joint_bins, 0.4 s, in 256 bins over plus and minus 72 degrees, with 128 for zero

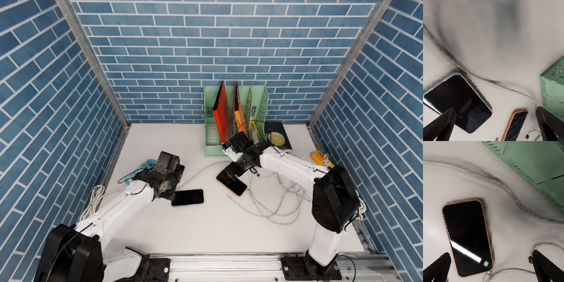R joints 35 110 86 -46 5 -8, 372 -68 95, 33 13 -94, 64 -76 12, 90. L joints -20 77 49 -32 -4 -90, 306 204 106, 48 -10 -87, 81 -32 49, 90. Camera -56 60 801, 64 -1 -77, -1 -100 1

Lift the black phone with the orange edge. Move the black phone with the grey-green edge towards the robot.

129 138 135 125 126 125 255 130 147 133 124 140 105 255
